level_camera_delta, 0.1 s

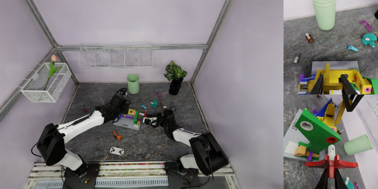R 43 758 426, -75 34 57, 19 -71 68, 14. L -117 701 477, 17 66 73, 97 1 -24, 27. Camera 878, 0 77 63, 100 0 0

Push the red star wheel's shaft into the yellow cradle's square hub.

R500500500500500500486 L499504506474500505473
